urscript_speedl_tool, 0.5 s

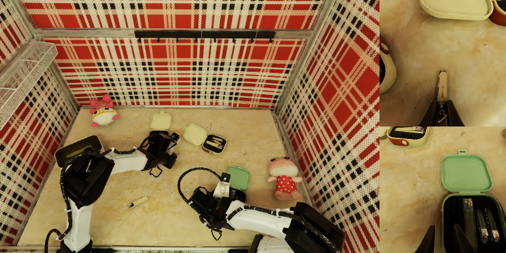R 132 825 340, 25 67 69, 94 -1 -33, 23. L -75 864 540, 35 78 52, 83 0 -55, 11. Camera 883, 1 76 64, 100 -1 0

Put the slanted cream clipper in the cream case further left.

speedl(in_tool([0.000, 0.000, 0.000, 0.00, 0.00, 0.00]), a=5) # right
rq_move(192) # right
speedl(in_tool([0.083, -0.067, -0.052, 0.25, -0.07, -0.31]), a=5) # left
rq_move(255) # left
